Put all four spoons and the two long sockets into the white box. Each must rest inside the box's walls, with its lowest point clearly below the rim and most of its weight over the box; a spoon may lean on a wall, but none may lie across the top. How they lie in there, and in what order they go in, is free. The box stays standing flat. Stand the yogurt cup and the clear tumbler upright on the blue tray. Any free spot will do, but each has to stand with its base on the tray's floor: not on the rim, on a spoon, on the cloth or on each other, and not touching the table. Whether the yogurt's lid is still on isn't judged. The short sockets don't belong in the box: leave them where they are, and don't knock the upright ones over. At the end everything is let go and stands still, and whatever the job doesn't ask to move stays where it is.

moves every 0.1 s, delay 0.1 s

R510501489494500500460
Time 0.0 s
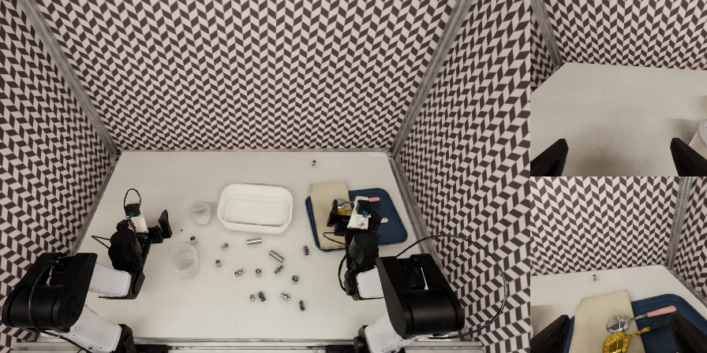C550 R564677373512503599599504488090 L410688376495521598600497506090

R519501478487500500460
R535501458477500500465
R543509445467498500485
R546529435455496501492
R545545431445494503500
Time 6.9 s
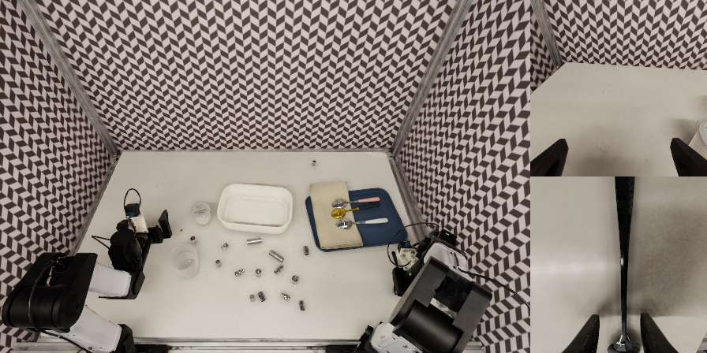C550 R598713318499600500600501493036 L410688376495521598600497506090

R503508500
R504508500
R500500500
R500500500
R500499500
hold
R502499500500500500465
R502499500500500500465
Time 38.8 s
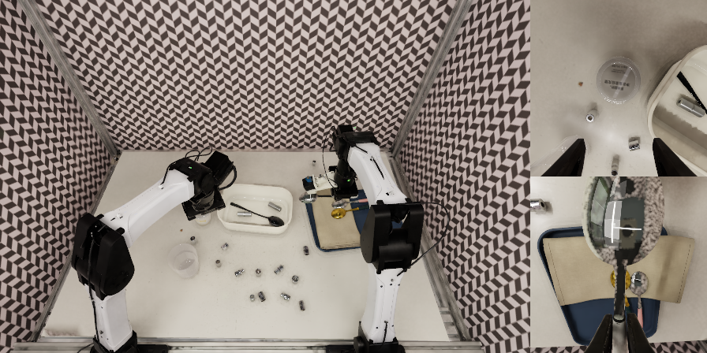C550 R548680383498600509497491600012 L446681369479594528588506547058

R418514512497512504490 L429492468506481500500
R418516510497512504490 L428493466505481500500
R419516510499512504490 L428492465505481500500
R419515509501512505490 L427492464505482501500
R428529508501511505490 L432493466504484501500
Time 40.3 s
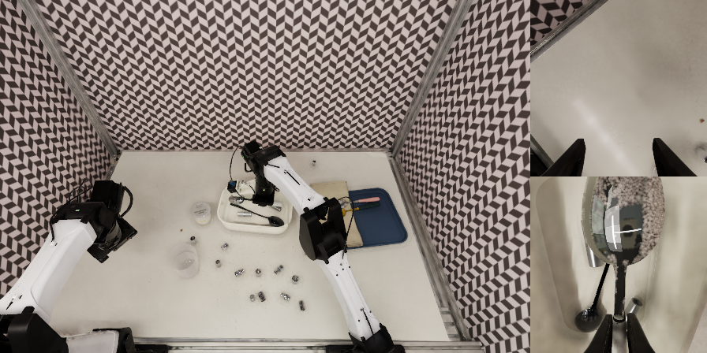C550 R498700390493599510512490599011 L394679343468592521561503579058

R500518504499502499512 L500498500
R500517503499502499510
R501513502
R502508500
R502503499
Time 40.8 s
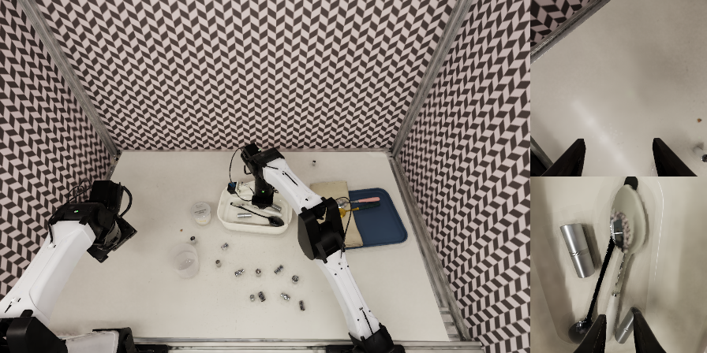C550 R497704391494599511514490599023 L394678343468592522561502579058

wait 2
R500498499
R500498499
R500498499
R499498499
R499497500
R499497500
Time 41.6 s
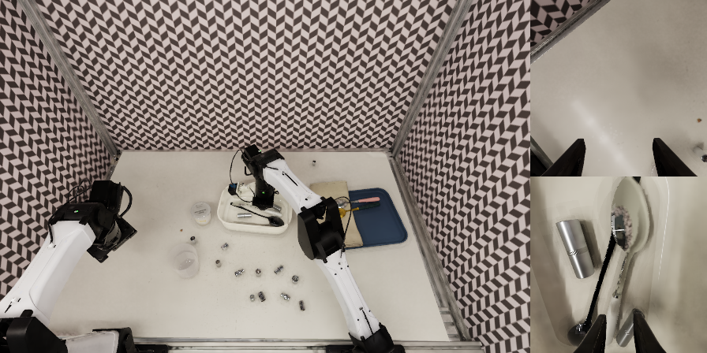C550 R498706391495599509514491599023 L394679343468592522561502579058

R499497500
R499497500
R499497500
R499497500
R499497500
R500497500
R500497501
R500497500
R500497500
R500497501
R500497501
R499497501
R499497501
R499498501
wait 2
R500486500502500502500
R500471500504499503500
R511452500505496503500
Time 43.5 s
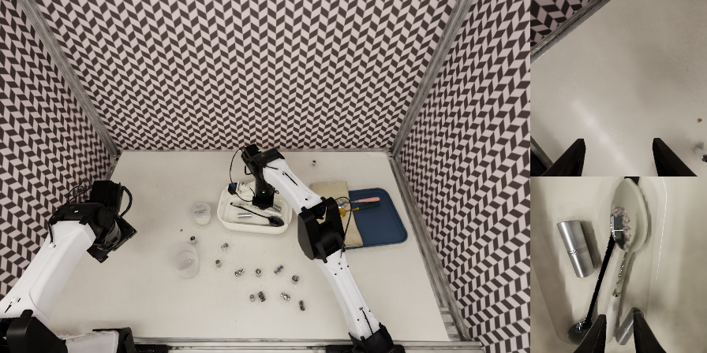C550 R498705391494599510514491599023 L394679343468592522561502579058

R521436500506492503500
R548446501503490500500
R571464500498488497500
R587487496492487495500
R590503493488485494500
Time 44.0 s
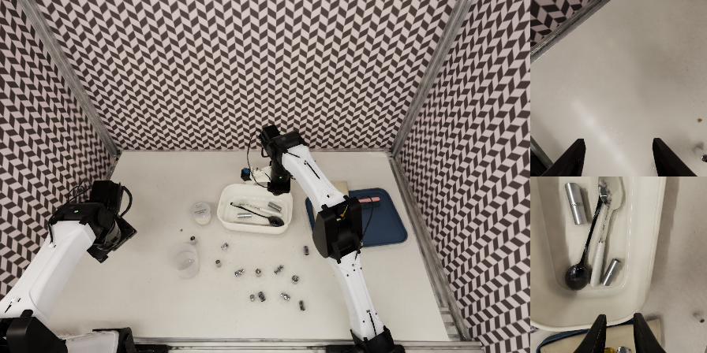C550 R513686393493599516509485599023 L394679343468592522561502579058

R585509491488483495500
R580506489491482497500
R578501489493481498500
R578496490496481499500
R579498493497480500500
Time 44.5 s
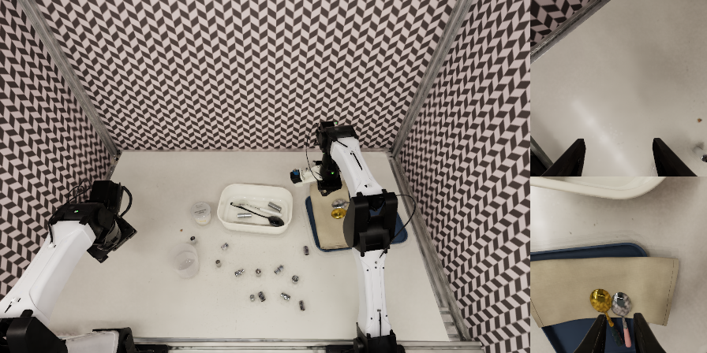C550 R551688392499600504497496600023 L394679343468592522561502579058

R579504492495480499500
R565523492495482499500
R551540494495484500500
R527552495495487500500
R510551499497490500500
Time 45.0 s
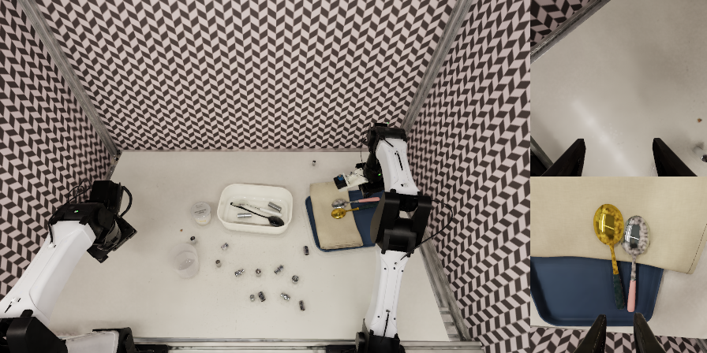C550 R581691390500600501484499599023 L394679343468592522561502579058

R501536503499492500500
R499523504500495500500
R499514503499496500500
R498514499498497500500
R498514496497497501500
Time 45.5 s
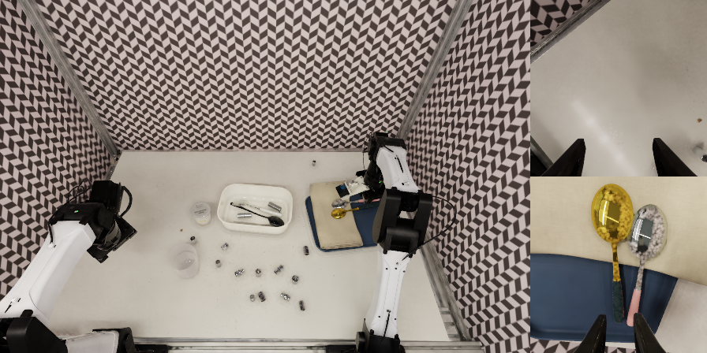C550 R583699391500600502478498598023 L394679343468592522561502579058

R498514496496498501500
R498512495496498501500
R498510496497499501500
R498508497
R498506498
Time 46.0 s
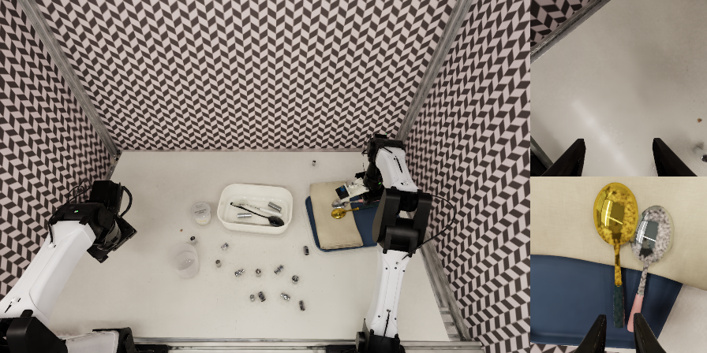C550 R583701390500600500476500597023 L394679343468592522561502579058

R498503499
hold
hold
hold
hold
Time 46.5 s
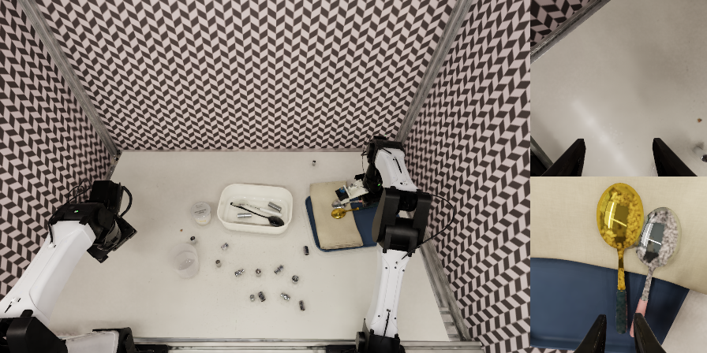C550 R582702390500600499476501597023 L394679343468592522561502579058

R499499501502499493500
R499498501504499487500
R500496502505499483500
R503485507509500480500
R508475512512501484500
R511472511511502489500
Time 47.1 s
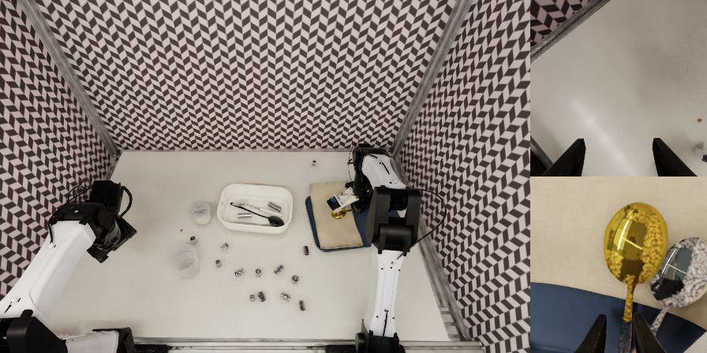C550 R579708388513599497471507596023 L394679343468592522561502579058

R512474510509503493500
R511479507507503495500
R509480505506503496500
R508480505506503497500
R506482504505502498500
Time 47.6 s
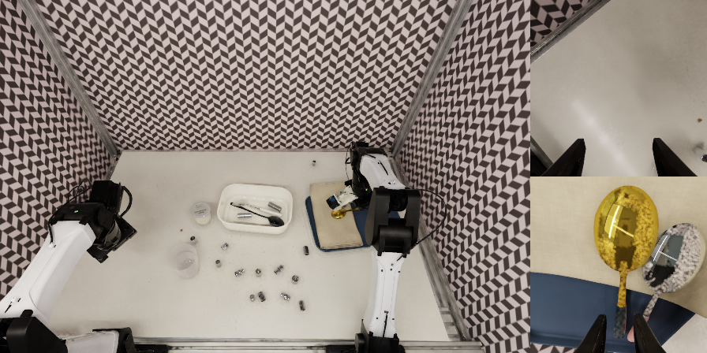C550 R580706389518598502472504596023 L394679343468592522561502579058

R504486503504501499500
R503494502
R502499501
R502502500
R501502500
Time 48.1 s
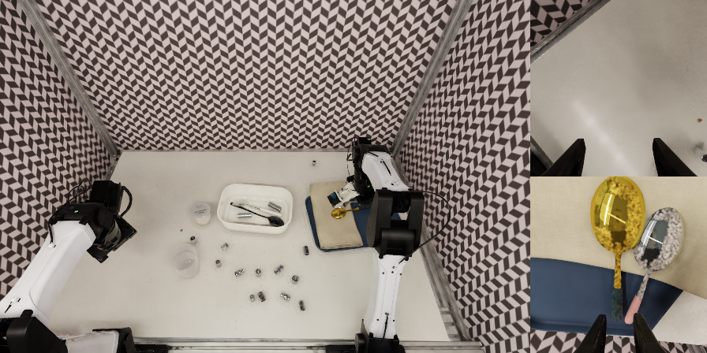C550 R581702390519598505473500596023 L394679343468592522561502579058

hold
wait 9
R501509500
R503517500499501500500
R504521499
R503524498
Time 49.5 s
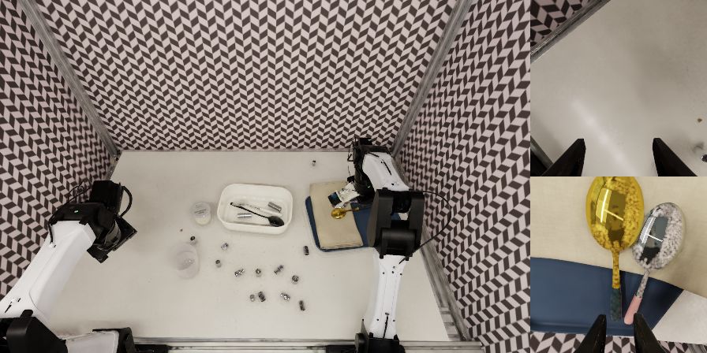C550 R582703391519598506474499596023 L394679343468592522561502579058

R502525499
R500526499
R500526499
R500527497
R500528497
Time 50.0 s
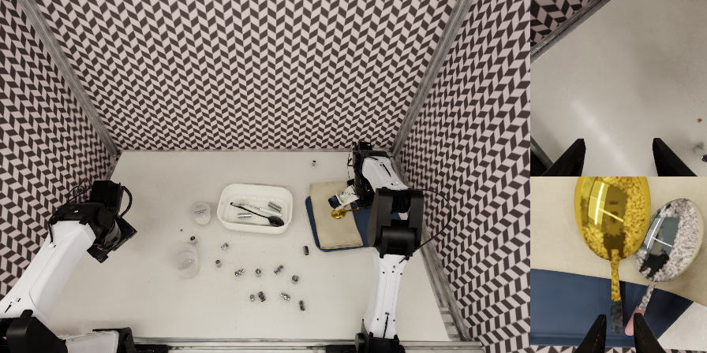C550 R582708391519598507474498597023 L394679343468592522561502579058

R500528497
R500523498
R499518497
R499514497
R499513496
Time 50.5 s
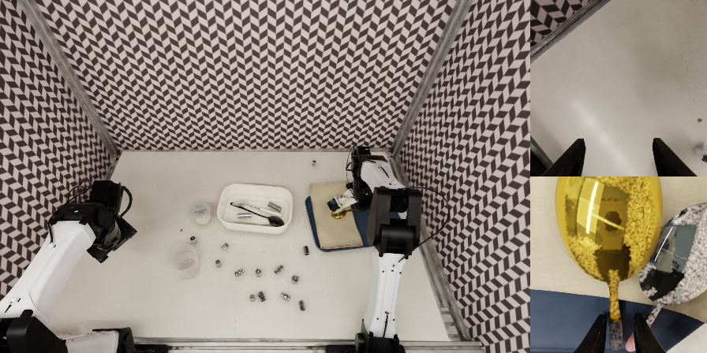C550 R582712391519598507474498597023 L394679343468592522561502579058

R499513495497500500477
R499513495497500500477
R499512495497500500490
R499512495497500500490
R499511495497500501490
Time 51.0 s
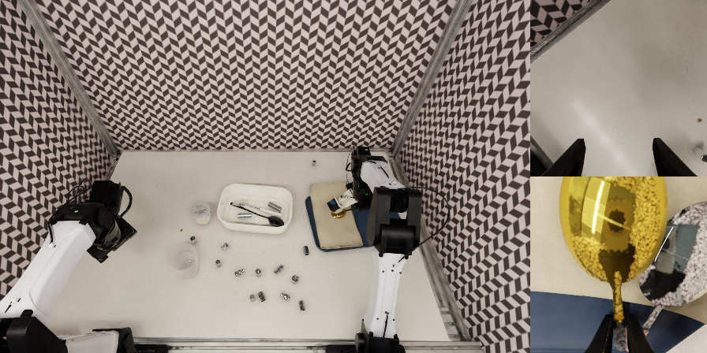C550 R583712392520598508474498597011 L394679343468592522561502579058

R499511495497500501490
R499511495497500501490
R499499495497500501490
R499486495497500500490
R499487495497500500490
R499487496
R499488500
R499488503
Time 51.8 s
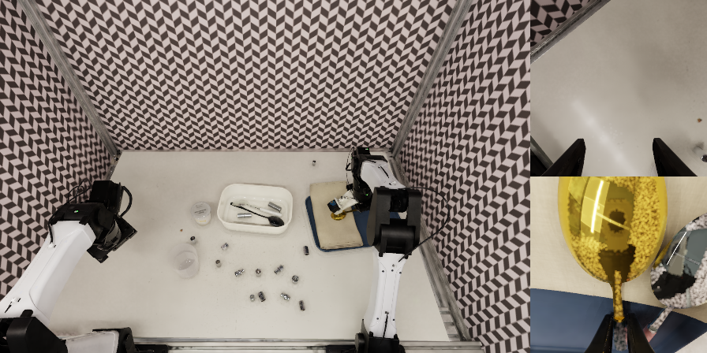C550 R582712389520598503474502597011 L394679343468592522561502579058

R499488504
R499488505
R500490504
R500493502
R500495501
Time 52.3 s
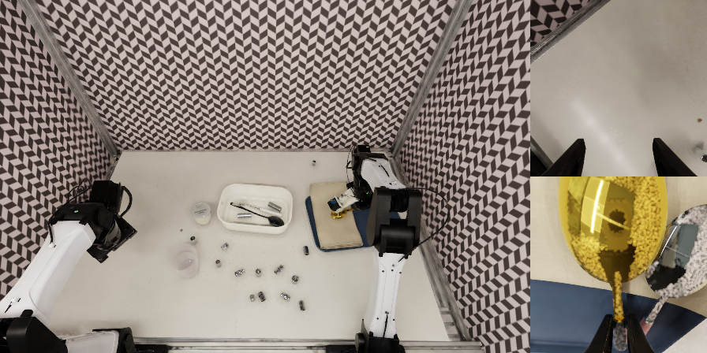C550 R583710390520598504474501597011 L394679343468592522561502579058

R499496501
R500496501
R500497501
R500497501
R500497501
R500497501
R500497501
R500497501
R500497501
R500497501
R500497501
R500497501
R500497501
R500498501
hold
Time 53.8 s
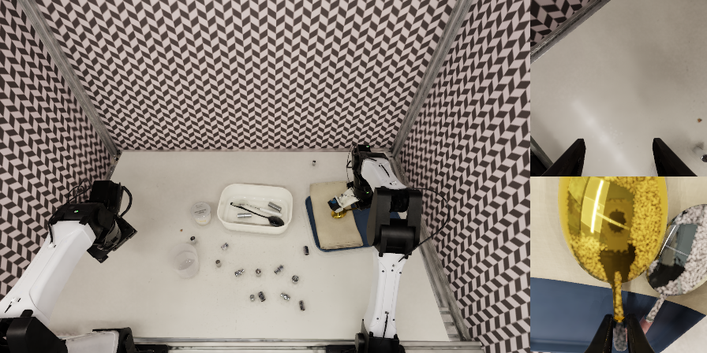C550 R583709390520598504474501597011 L394679343468592522561502579058

hold
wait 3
R500487500
R500473499
R500449500500503501490
R499430499501506502490
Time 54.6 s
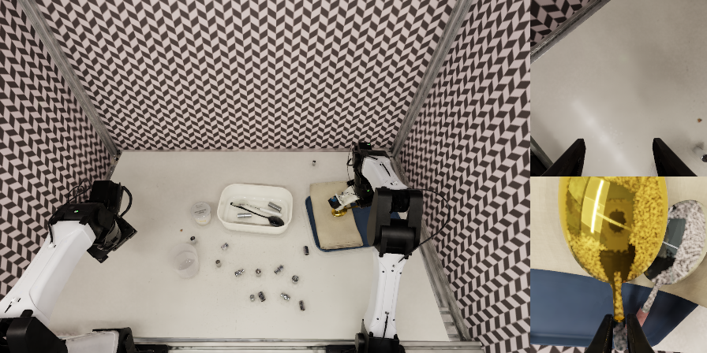C550 R583703391520598506475500597011 L394679343468592522561502579058

R476431492501511503490
R453444481499514505490
R429469473495513505490
R414486474494511505490
R411497477495511504490
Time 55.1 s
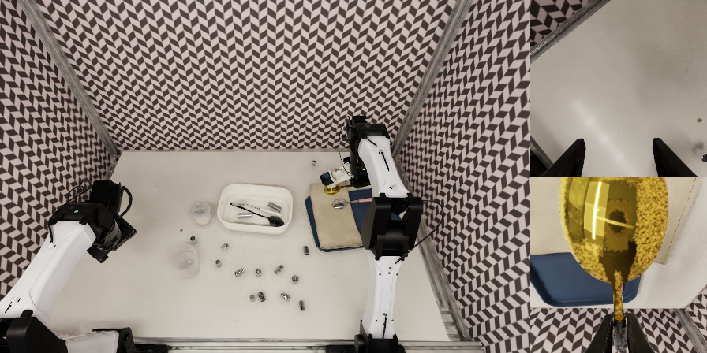C550 R569681392518598511485491599011 L394679343468592522561502579058

R417500479496512504490
R421502483500514504490
R422507485501515504490
R420514486502515505490
R418516488503515506490
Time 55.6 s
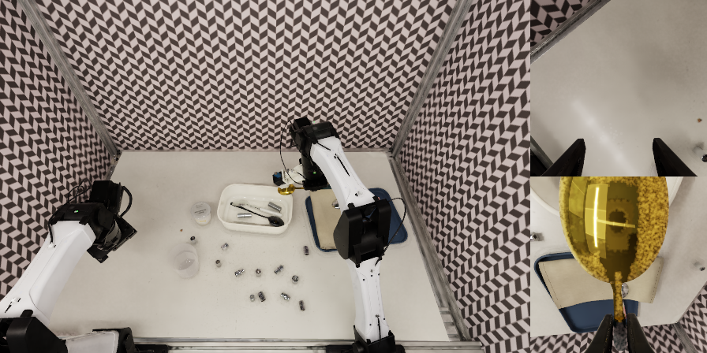C550 R530675386513598515496485599011 L394679343468592522561502579058

R418520490503515507490
R418522493503515507490
R430542494500514505490
R443560494496513502490
R469573495491510497490
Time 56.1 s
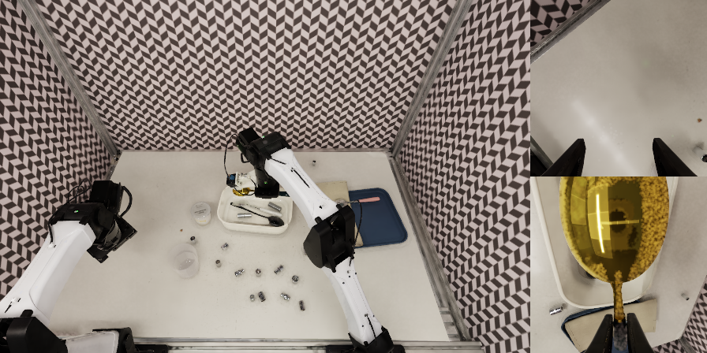C550 R499679381506598521509479597011 L394679343468592522561502579058

R486577501490507495490
R496569502490505494490
R500558502490503494490
R500541502493502496490
R500528501495501497490
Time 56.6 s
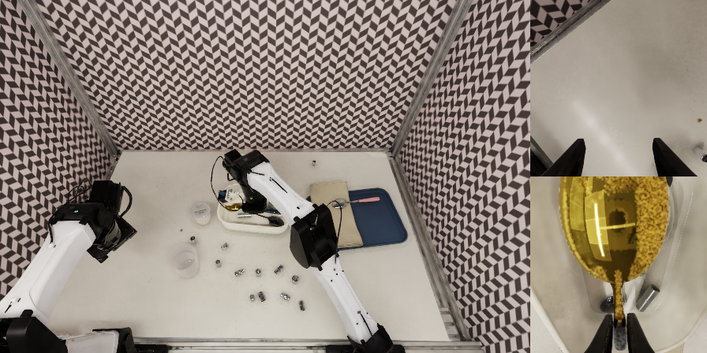C550 R494698381511599512513486598011 L394679343468592522561502579058

R502518499496501498490
R502516499496501498490
R502516499496501498514
R502517498496501498512
R503519497496500498510
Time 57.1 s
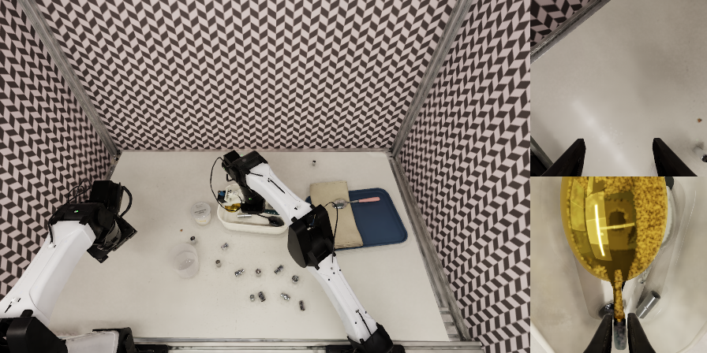C550 R494700382511599511514487598023 L394679343468592522561502579058

R504515497496500498500
R502510498
R500505500
hold
R499497501
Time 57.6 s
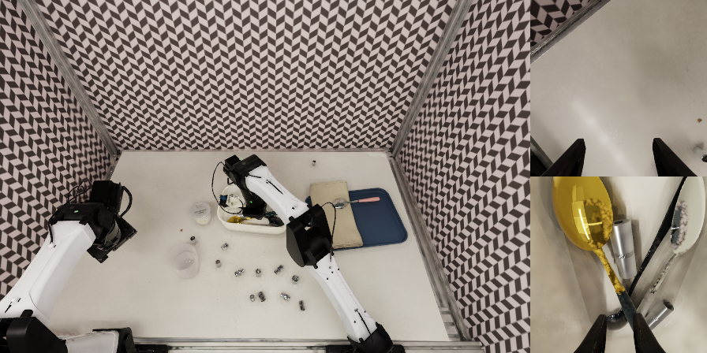C550 R495705381514599507514491599023 L394679343468592522561502579058

R499496501
R499496501
R499496501
R499496501
R499497501
R500498500
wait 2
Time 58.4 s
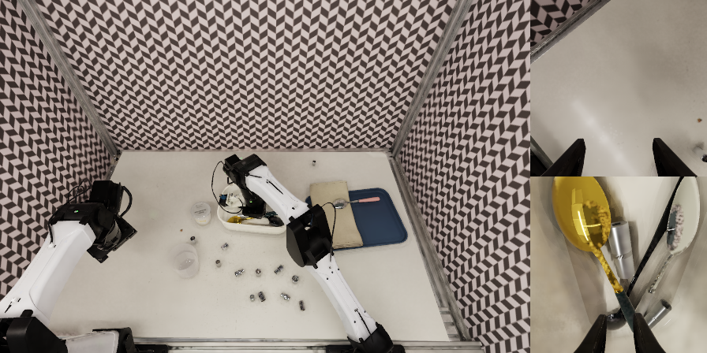C550 R495704382513599508514490599023 L394679343468592522561502579058

hold
R500486500503500501500
R500474500505500503500
R509456502506497505506
R517438506508495507506
R540444512505493506500
R562460515500493503500
R577483515494492500500
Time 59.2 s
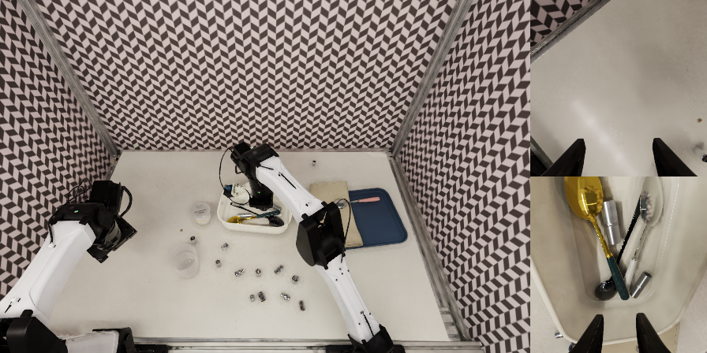C550 R505688383508599512511487599028 L394679343468592522561502579058

R579497516492491499500
R576501512493488500500
R572497509495486502500
R570491510498486503500
R570486515501487504500
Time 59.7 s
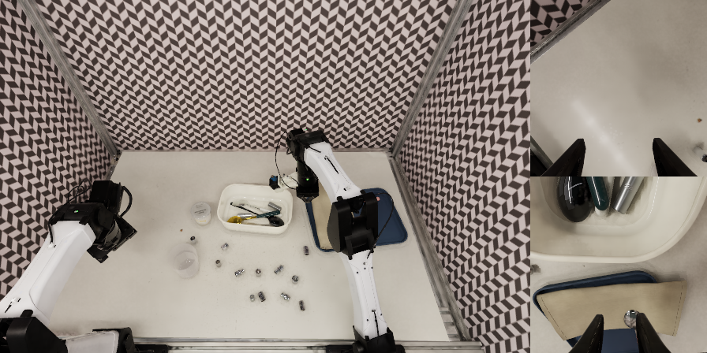C550 R540691389508600501505498600028 L394679343468592522561502579058

R570489516502487504500
R570493516501487504500
R569500516502486504500
R568512515500486504500
R559533510496486503500
